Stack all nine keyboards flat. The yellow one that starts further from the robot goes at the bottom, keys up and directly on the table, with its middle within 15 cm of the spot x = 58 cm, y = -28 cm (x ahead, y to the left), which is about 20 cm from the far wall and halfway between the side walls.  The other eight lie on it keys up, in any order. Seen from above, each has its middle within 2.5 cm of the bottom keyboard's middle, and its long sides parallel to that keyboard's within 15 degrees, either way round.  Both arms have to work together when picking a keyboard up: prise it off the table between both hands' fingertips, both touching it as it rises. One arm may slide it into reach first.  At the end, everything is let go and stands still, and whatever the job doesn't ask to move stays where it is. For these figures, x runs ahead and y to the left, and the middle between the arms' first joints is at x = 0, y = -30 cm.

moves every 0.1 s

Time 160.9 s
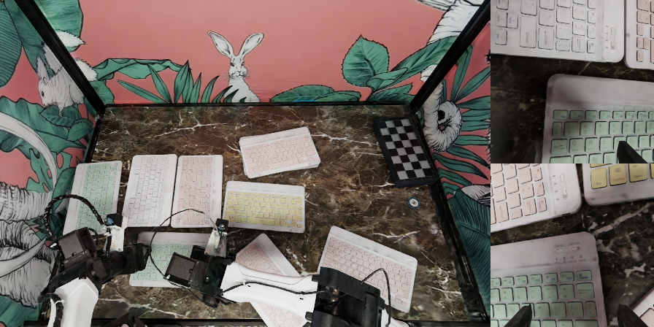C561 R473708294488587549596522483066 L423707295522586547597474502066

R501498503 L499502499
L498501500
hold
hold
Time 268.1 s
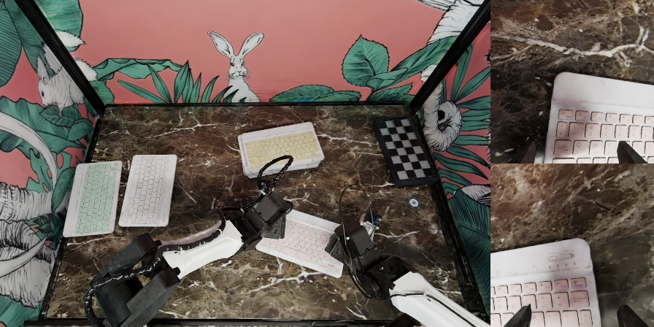C561 R565710301504586550585523453067 L515708316532586540594475478066

R499514497 L498517502
R499512496 L496520500498499503500
R499512494499497500500 L494521498497499504500
R500512491497497500500 L492521496496499504500
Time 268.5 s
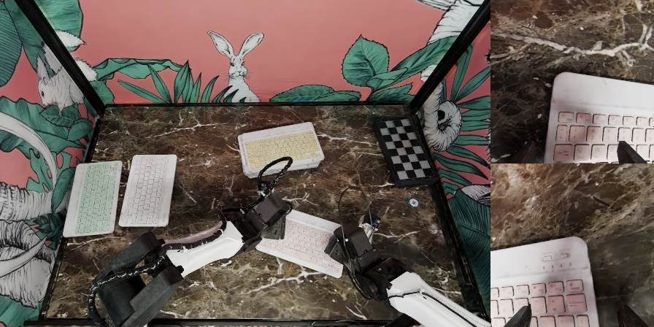C561 R565712300504587550585523453067 L515710316532586540594475478066

R500513489495497500500 L491521495495499505500
R500513487495497500500 L490522495495499505500
R501514485494497500500 L490522494494499505500
R501513486494497500500 L489523493494499506500
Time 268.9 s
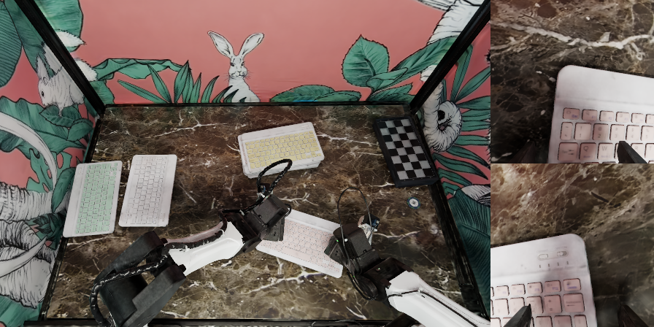C561 R565713300504587549586522453067 L514712315531587538595476478066

R501513486494497500500 L488523491493499506500
R495513488495497500500 L495521490494499505500
R489513491495497500500 L502519489494499504500
R484510494496497503500 L508515489494501502500
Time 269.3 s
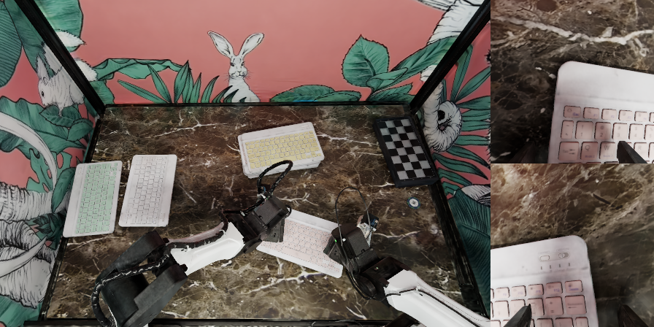C561 R564713301506587549586520454067 L515713314530587538595477478066

R481506497498496506500 L513513488494502499500
R479503498499496510500 L514510489494502498500
R476500500500495511500 L514507491494502496500
R476498501501494511500 L516505492495503495500
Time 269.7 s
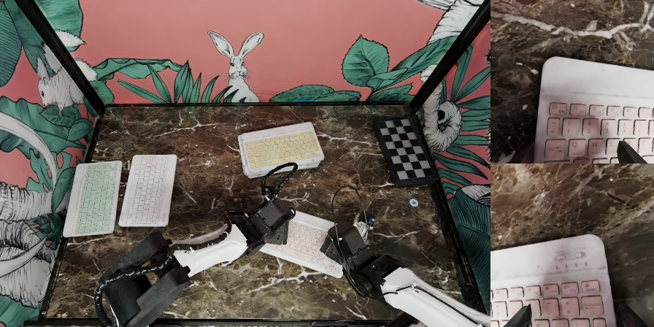C561 R562713302504586550586523454067 L517713313532587537594475477066

R474496503502494512500 L520503492495503494500
R473490507504494512500 L523494497498503492500
R473485512506494512500 L527486501500503490500
R473478513507494512500 L528478502501503489500
R472470513508495512500 L529470503502503489500
R473461513508495512500 L528461503502503489500
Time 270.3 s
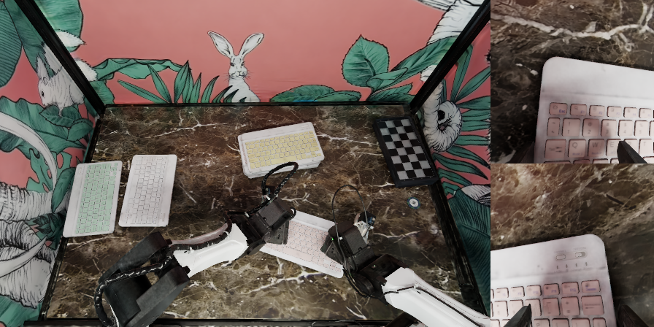C561 R562711302504586550586523454067 L517712313532587537594475477066

R473455513508495512500 L527452503502503489500
R473463512507494512500 L527455502502503488500
R473474510506494512500 L528462501502503488500
R473483509505494512500 L528471501501504488500
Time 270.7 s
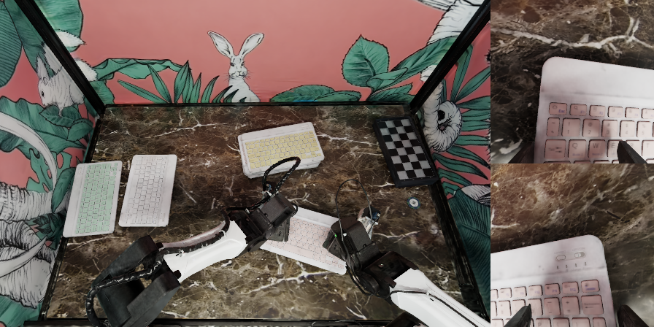C561 R562704302504586552585524454067 L517706313531587537594476477066

R473486509505494512500 L528475500501504488500
R472485510505494512500 L528476500501504488500
R472485510506494512500 L528476500501504488500
R473486510506494512500 L527477500501504488500
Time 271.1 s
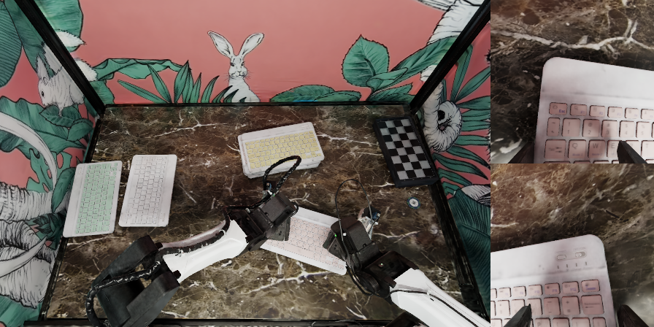C561 R562704302505586551586523454067 L517706314531588537594476477066

R473486510506494512500 L527478500501504488500
R473486510506494512500 L527478500501504487500
R473486511506494512500 L527478500501504487500
R471477517506491513500 L527467502501501487500
R469467523506487513500 L527456504501499486500
R464461534507481514500 L527448509502495484500
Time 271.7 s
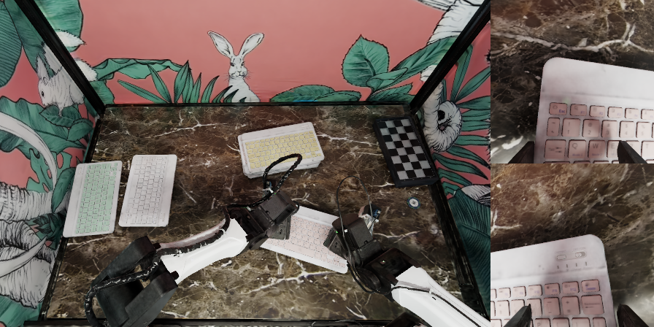C561 R563701304504586551587522455067 L517703314530588538595476479066

R458460543507476516500 L527445514503492482500
R456470535507477516500 L527455511502494483500
R452474537506474516500 L526459516502492483500
R449475540505471517500 L526460521502491483500
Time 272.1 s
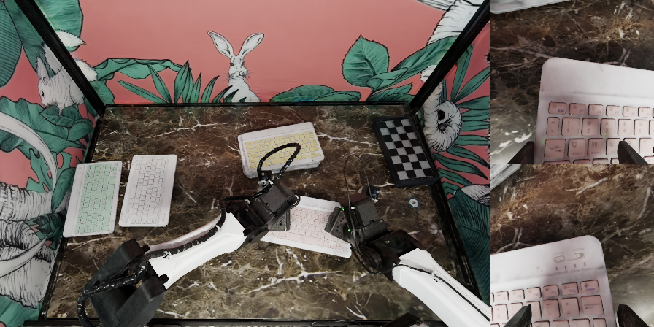C561 R562696313500586550591521464067 L515696318527587542596475489066

R448474542505471518500 L527459524504490482500
R446474545505470518500 L526462531505489482500
R444476544505469518500 L525469532504490484500
R444479541504471517500 L526473532504491484500
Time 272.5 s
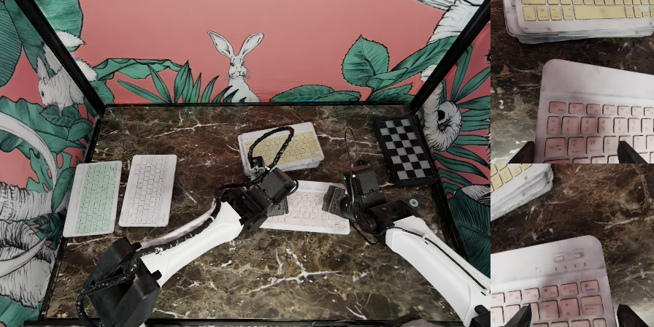C561 R560692328493587549595521476067 L513689326522585548596473503066

R444482539503472517500 L527479536504492485500
R443484537502472517500 L527484537503493486500
R444486533501473518500 L528487536503494486500
R443488531500474518500 L528488538504495486500
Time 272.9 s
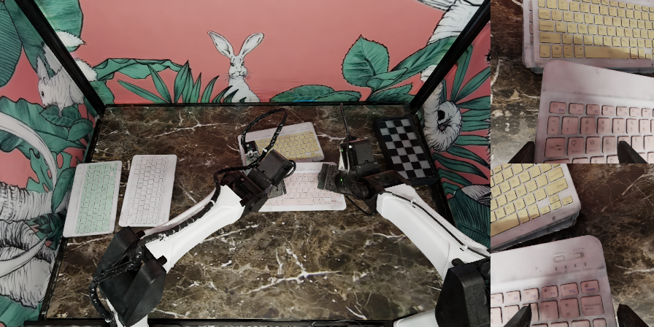C561 R557690343488586549597521487067 L510686337517584552595472513066

R442490529499475518500 L528490539504496486500
R441492526498476517500 L529491539504497487500
R440495525497477518500 L529493541504499487500
R440498523496477517500 L529495542504500488500
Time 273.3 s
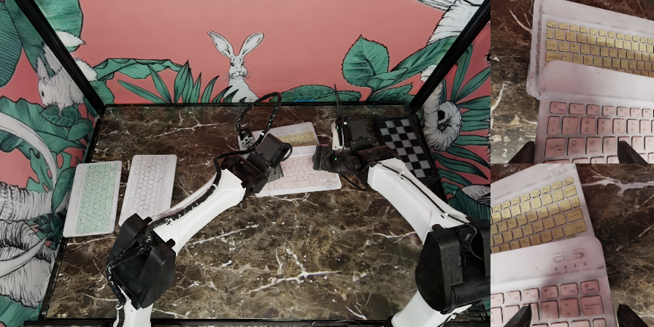C561 R554689358485586549598521494067 L508686348513583554594472521066

R440499519495478518500 L530496540504501487500
R439503518495478518500 L530500541505502488500
R438506517494479517500 L531503542505503488500
R439507511493480517500 L532503538504504489500
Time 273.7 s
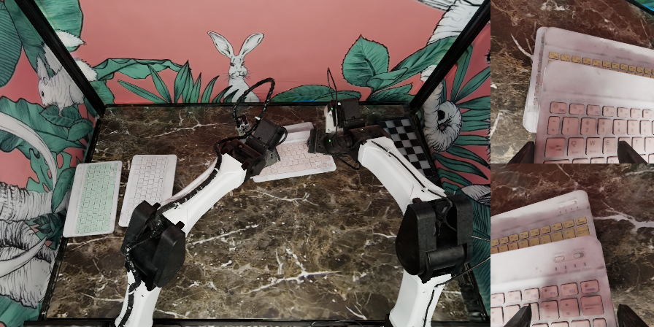C561 R552690372482585549598521499067 L506687360510583556592472526066

R441512511493482516500 L529508538504505490500
R444516508492483515500 L527511535503505491500
R445517505492483515500 L527512532503505491500
R449519500492484514500 L526515527503506492500
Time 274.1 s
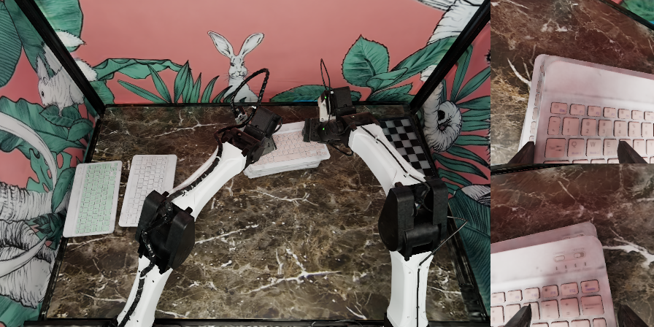C561 R550694383481585549598522501067 L504691370507582556592473528066

R452520493492485513500 L526516520502506492500
R455518491493486513500 L526515516502506492500
R456516491494487512500 L525513515503505491500
R457512489494487512500 L525510513503505491500
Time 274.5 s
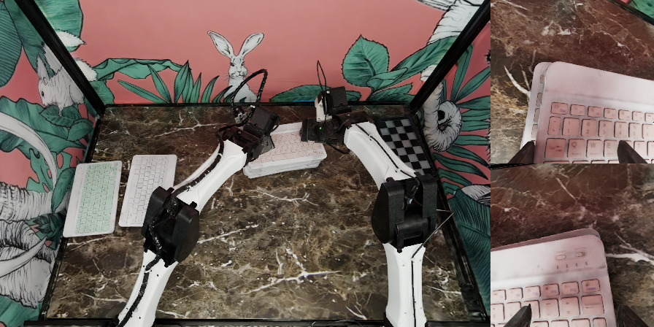C561 R549699385480586547598522501067 L503696373506583555592474529066

R458511489495488512500 L525509511503505491500
R459511488495488512500 L526510511503505491500
R460512488496488512500 L526511511503505491500
R460513488496488512500 L525512512504505491500
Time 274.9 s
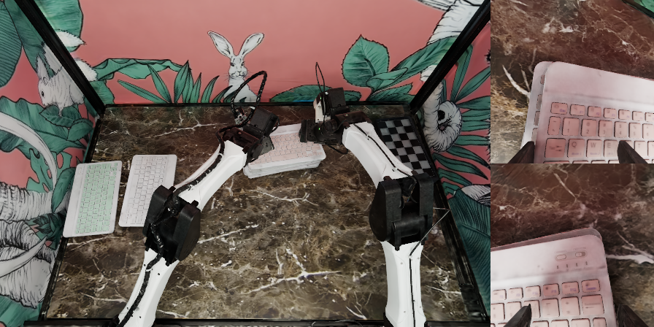C561 R549701386480587545598522501067 L503698374506584555593475529066

R460513489497488512500 L525511512504505491500
R460513489496488512500 L525509511504505491500
R460513487496488512500 L525509509504505491500
R460513486495488512500 L525508508503505491500
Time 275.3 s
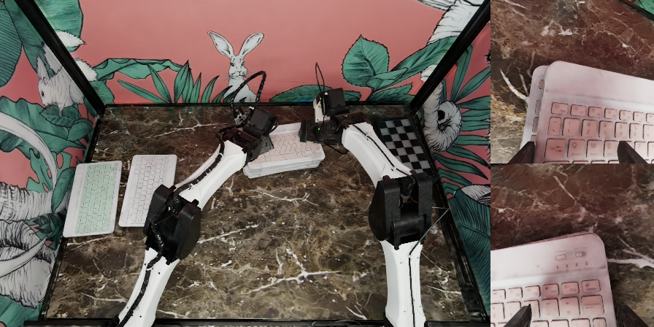C561 R549702387480586546598522501067 L503699375506583556592474528066

R460511486495488512500 L525508507503505491500
R460511485495488512500 L525508507503505492500
R460510485495488512500 L525508506503504492500
R460509485495488512500 L525508506502504492500
R460509485495488512500 L525508506502504492500
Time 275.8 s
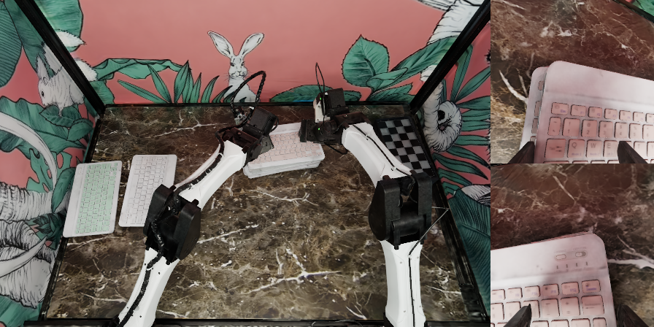C561 R549702387480586546598522501067 L503699375506583556593474528066

R460510485495488512500 L525508506502504492500
R460510485495488511500 L525507506503505492500
R460509485495488511500 L525505507503505491500
R460509485495488511500 L525505507503504491500
R460509485495488511500 L525505506503504491500
R460510485496488511500 L525509507503504491500
R460511485495488512500 L525514507503505491500
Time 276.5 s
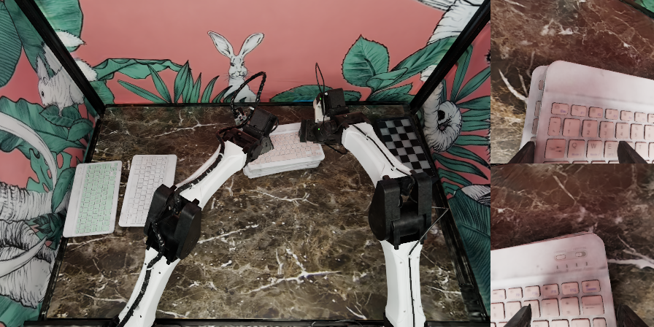C561 R549702387480586546598522501067 L503700375506583556593475528066

R475510490496492508500 L510516507502501496500
R489508494497496504500 L496519507500498501500
R501506496497497503500 L484513505499497502500
R512503499497497502500 L472510503499497503500
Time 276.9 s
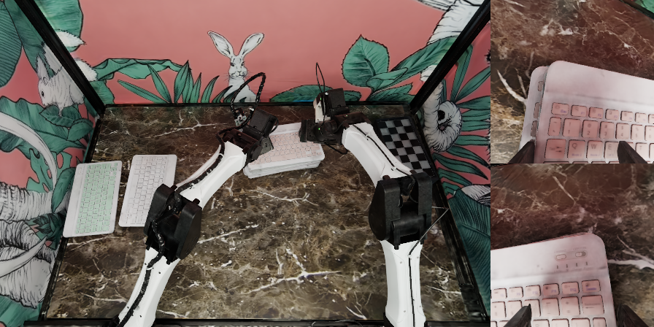C561 R549702387479586546597523501067 L503701375506583556592474528066

R519497500497497502500 L465503501499497503500
R522492501498497501500 L461489499499497503500
R520488498497498500500 L467468504502497502500
R513485494495498500500 L475459505503497502500
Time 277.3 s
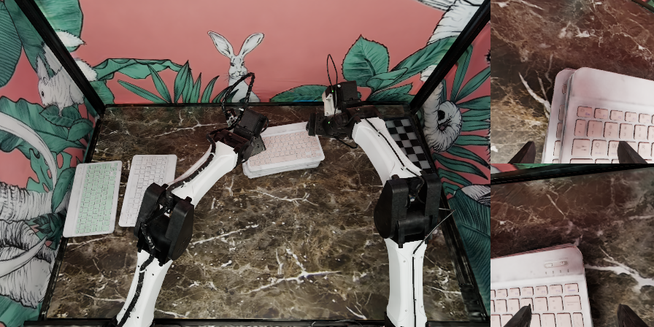C561 R555695389478585548597524502067 L497699375507583555592474528066

R504490492495497500500 L469473500501499504522
R499499491495497500500 L461488497499500505522
R499512489493497500500 L446502494498501506512
R500514488493497500500 L438509496499501507500
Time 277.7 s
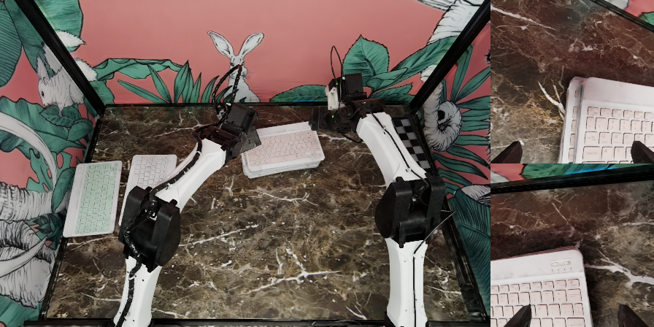C561 R555690389478585548597524502067 L489693373507583556593475526087

R499511491494497500500 L442509499501502506500
R499510493495498500500 L447506501503503505500
R499509495496498500500 L450503501505505504500
R500511494496498500500 L449503500505505504500
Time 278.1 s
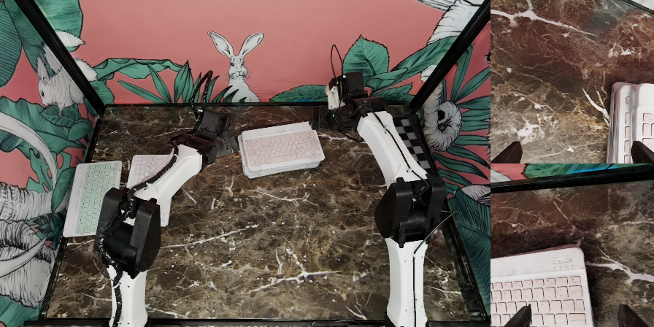C561 R555689389478585548597524503067 L474697371506583556595477523087

R500512494495498500500 L446503501505505504500
R500511494495498500500 L446503502505505504500
R500510495496498500500 L448505500504505505500
R500511494496498500500 L448506499504505505500
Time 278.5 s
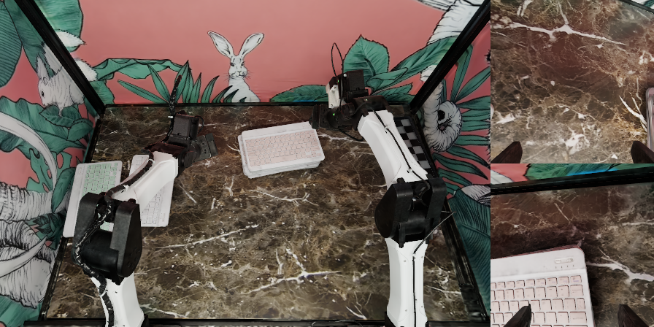C561 R555687389478585548597524503067 L459698371508580559596478517087

R500513494495498500500 L449506498504505505500
R500512494495498500500 L448507497503505504500
R500511494495498500500 L448507497503505504500
R500511494496498500500 L448507497503505504500
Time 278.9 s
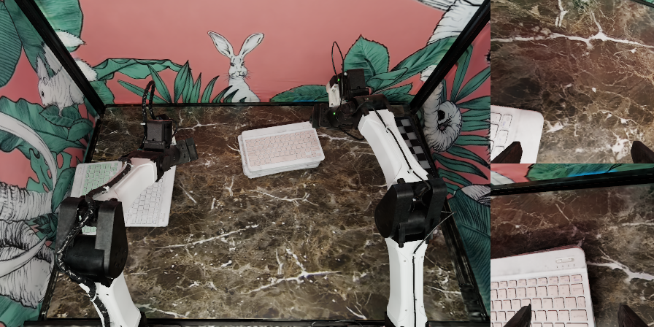C561 R555686389478585548597524503067 L444700370508579561597480513087

R500513494495498500500 L450508495503506505500
R500513494495498500500 L450508495503506505500
R500512494495498500500 L451509494503506504500
R500511495496498500500 L451509494503506504500
